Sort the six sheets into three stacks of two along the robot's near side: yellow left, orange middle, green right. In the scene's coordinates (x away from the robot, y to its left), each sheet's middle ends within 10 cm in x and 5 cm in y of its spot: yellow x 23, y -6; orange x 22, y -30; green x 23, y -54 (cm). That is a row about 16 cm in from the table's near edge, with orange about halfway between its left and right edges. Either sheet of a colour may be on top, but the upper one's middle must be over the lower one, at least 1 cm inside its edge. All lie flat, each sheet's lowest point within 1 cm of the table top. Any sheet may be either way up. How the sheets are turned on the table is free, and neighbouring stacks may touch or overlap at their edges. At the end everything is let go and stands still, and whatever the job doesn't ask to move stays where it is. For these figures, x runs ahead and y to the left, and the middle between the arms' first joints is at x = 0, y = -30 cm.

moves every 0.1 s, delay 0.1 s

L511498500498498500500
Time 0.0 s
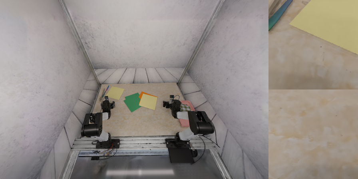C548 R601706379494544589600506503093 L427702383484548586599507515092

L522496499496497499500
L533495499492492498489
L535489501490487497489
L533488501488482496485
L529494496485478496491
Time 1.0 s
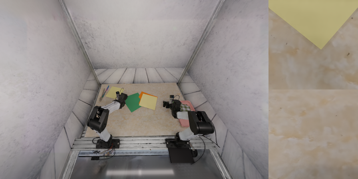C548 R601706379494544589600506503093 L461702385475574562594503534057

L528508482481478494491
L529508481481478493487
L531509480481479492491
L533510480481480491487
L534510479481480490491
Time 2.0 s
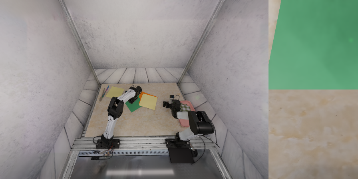C548 R601706379494544589600506503093 L495707383484596523571495570030

L537511479483481487500
L538511480484481487500
L539512481484482487500
L538512482486482487500
L534513483487484488500
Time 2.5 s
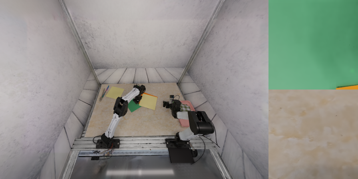C548 R601706379494544589600506503093 L512711381501600509554491584030

L526511483488486490500
L522510488491488492500
L518510490492490494500
L516510493494492495500
L514510494495494496500
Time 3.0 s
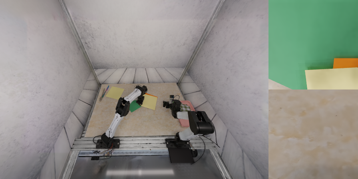C548 R601706379494544589600506503093 L520714378511599502543493590030

L510508494496495497500
L508509494496497499500
L505511493496498500500
L504514492496499502500
L504515493496499502500
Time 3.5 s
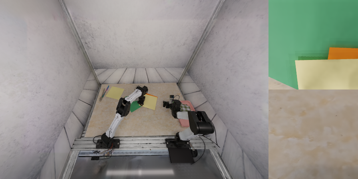C548 R601706379494544589600506503093 L524716378516599502539492592030

L502514492496499502500
L500511493496499502500
L499507493496499502500
L498507492496499502500
L497507492495499502500
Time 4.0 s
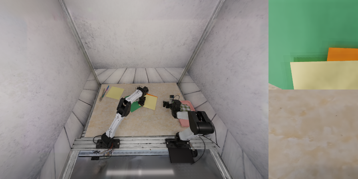C548 R601706379494544589600506503093 L525718378516599502538492592030

L497507492495499502500
L497507493496499502500
L498505495497499502500
L498501496
L499499497
L500498499
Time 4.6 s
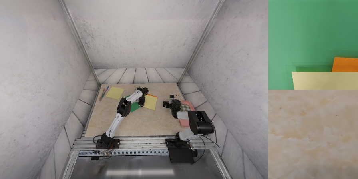C548 R601706379494544589600506503093 L525720376514599499537495593030

L500498500
hold
hold
hold
hold
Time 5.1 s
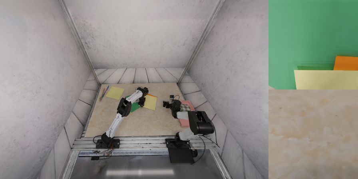C548 R601706379494544589600506503093 L525719376514599499537496593030

L500495501
L500491500
L499489497
L498489494
L498493493
L498494493
L500491497
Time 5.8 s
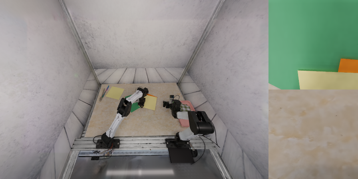C548 R601706379494544589600506503093 L524720374513599497538498593030

L500493497
L500495498
L500494498
L500494498
L500494498
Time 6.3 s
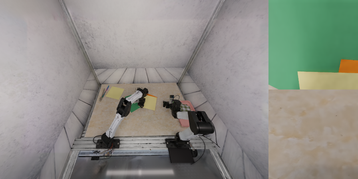C548 R601706379494544589600506503093 L524721374514599498537497593030

L500494498
L500494498
L500493498
L500494498
L500494499
L500494500
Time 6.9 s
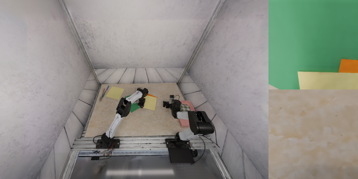C548 R601706379494544589600506503093 L524720374514599498537496593030

L500495501
L500495501
L500495501
L500496501
L500496501
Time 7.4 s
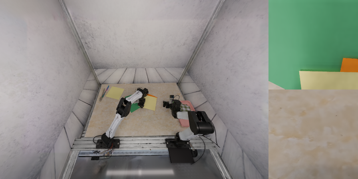C548 R601706379494544589600506503093 L524720373514599498538497593030

L501497502
L501498502
hold
hold
hold
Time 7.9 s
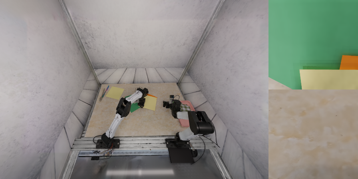C548 R601706379494544589600506503093 L524719373514599498538496593030

hold
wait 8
L500500501500500500470
L500501501500500500470
L500501500500500500490
L499502499500501500492
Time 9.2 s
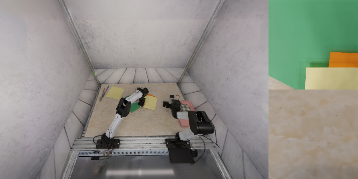C548 R601706379494544589600506503093 L524719374515599499538495593008

L499503499500501501492
L499503499499500501492
L498503498
L499502498
L499502498
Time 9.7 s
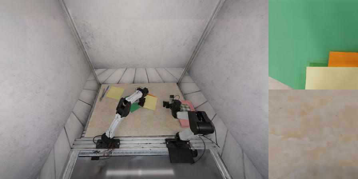C548 R601706379494544589600506503093 L525719374515599500538495593008

L499502498
L498502499
L499502499
L499502499
L500502500
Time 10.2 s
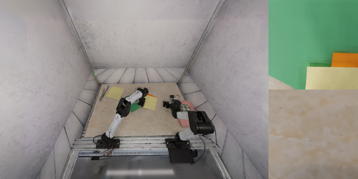C548 R601706379494544589600506503093 L524719374514599499538496593008

L500502500
L500502500
L500503500
L500503500
L497494499
L494484498
L484476495500502500492
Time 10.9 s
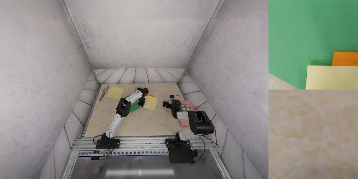C548 R601706379494544589600506503093 L524718373514599498538496593008

L476469493501504499492
L466467491501508499492
L460466491502511498492
L459474490503514498492
L458484487502516498492
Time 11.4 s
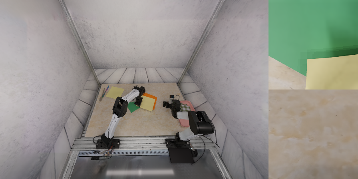C548 R601706379494544589600506503093 L511711370512599495543499590008

L460490489503518497492
L462491491504519497492
L462490493505521496492
L463490493505522496492
L462491493505523496492
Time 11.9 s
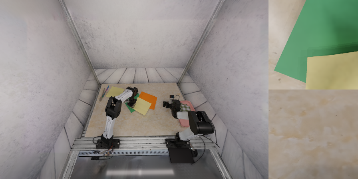C548 R601706379494544589600506503093 L495710365511599491558501581008

L461492492504523497492
L461493491504524497492
L460493490504524497492
L460493490504524497492
L459493490505524498492
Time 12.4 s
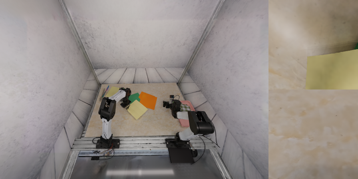C548 R601706379494544589600506503093 L478709361512598487577499564008

L458494490505524499492
L457495490505525499492
L457495490505524500492
L456496490504524500492
L457496489504523500492
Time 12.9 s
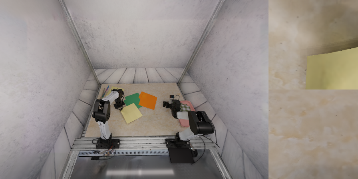C548 R601706379494544589600506503093 L461709357512598485590496544008

L456496489504523500492
L456498487504522501492
L457499487504521501492
L459504488504519501492
L463508491504517501492
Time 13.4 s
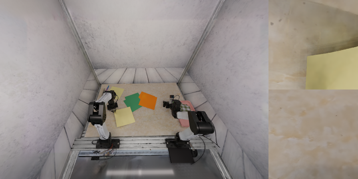C548 R601706379494544589600506503093 L445710352510598483597495526008

L472508494504514501492
L478509497504511501492
L483509499505508501492
L485510499504505501492
L487510499504504502492
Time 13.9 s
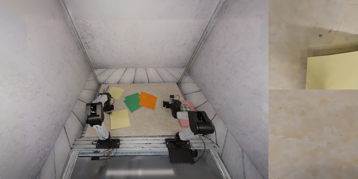C548 R601706379494544589600506503093 L437714350509598482598494517008

L490506501504503502492
L492507501503503502492
L493507501503503501492
L494509499502502501492
L494511498
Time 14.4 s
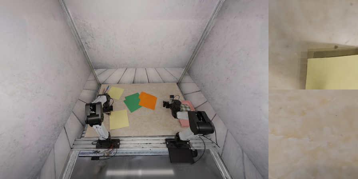C548 R601706379494544589600506503093 L434716350509598484599494515008

L495512499
L496510499501502501524
L496508499501502501524
L496506498501501501519
L497505498
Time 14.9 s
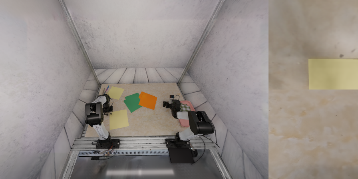C548 R601706379494544589600506503093 L434718350509599485599493514031

L497505498
L497504498
L497503498
L498502499
hold
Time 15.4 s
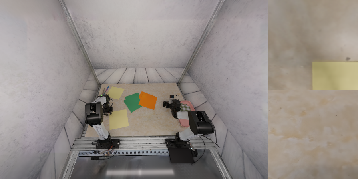C548 R601706379494544589600506503093 L433719350508599485599494514032

hold
hold
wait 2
R493498501498501500500 L505490504500501500500
R485497501497501500500 L510480508501502501500
R480497502491504500500 L519475516502503501500
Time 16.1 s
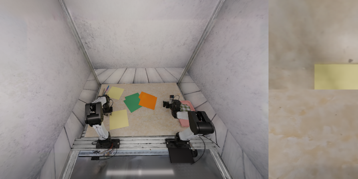C548 R600707379494545589600506503093 L433719350508599485599494513032

R480496503486507500500 L528473523504505501500
R484497502482510501493 L533477526504504500500
R487503498479512501493 L534482525503503500500
R488511492476513501494 L534489525501502500500
R487517489474512500500 L535494525500502500500
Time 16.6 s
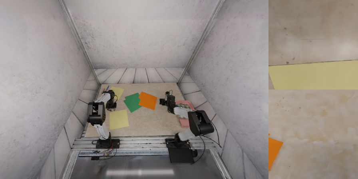C548 R589702383498558581600508497085 L445710361505600492600495502032

R487521488472512500495 L536496525500502500500
R488523486472512500500 L536496526502502500500
R489521485472512501495 L536497526502502499500
R488519485473512501500 L536499527502503499500
R488518485473512501495 L536501527502503500500
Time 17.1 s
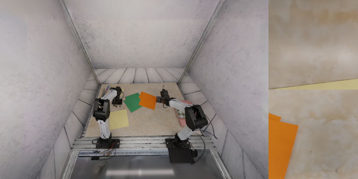C548 R580705383503579562598510483078 L460709372504600496600495494032

R487518484473511501500 L537503527502503500500
R487518483473511502500 L537504526502503500500
R486519481473510503500 L536505527502503500500
R484519480473510504500 L534508527503503500500
R484519480473509504500 L533510526503503500500
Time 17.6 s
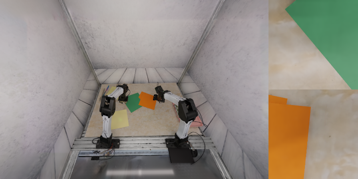C548 R572708384504592540595509469075 L475711384505600500599495485032

R489515480478506503500 L523509517
R491515479479506503500 L521510516501501500500
R492514479480505503500 L518510515501501500500
R490513483481505503500 L519511516502501500500
R494511484485504502500 L515509510
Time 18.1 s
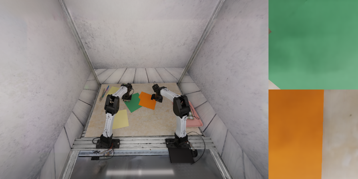C548 R567711383501598522592508461075 L482714390505600501598495480032

R495511482485504501500 L513510508
R496511484486503502500 L511510510502500500500
R495512486486503502500 L511511511
R496513486487503501500 L511511509
R498510485489502500500 L510508509
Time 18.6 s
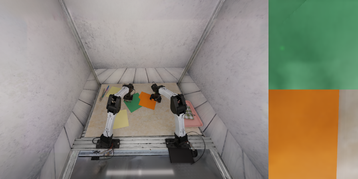C548 R564714383497599512590508457075 L485718391504600501598496479032

R500509486491502500500 L509507508
R500509487492501499500 L508508508
R500511489493501499500 L508510507
R501512489493500499500 L508511506
R501510489494500499500 L507509505
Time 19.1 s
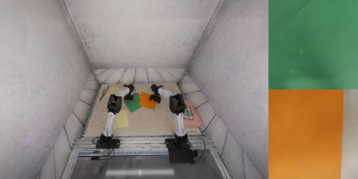C548 R563716382497600509589507455075 L486720393505600501598496478032

R501507490495500499500 L506507504
R501507490495500499500 L505506503
R501507489494500499500 L505506503
R502507489494500499500 L505506503
R502507488494500498500 L505506502
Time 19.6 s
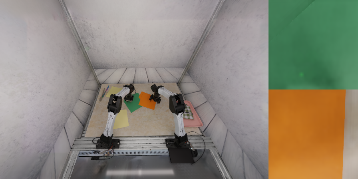C548 R563716382496600509589507455075 L487720393505600502598496478032

R502506490495500498500 L504504503
R501505491495500499500 L504502503
R501503493497500499500 L503502502
R500501495 L502502501
R500499498 L501502501
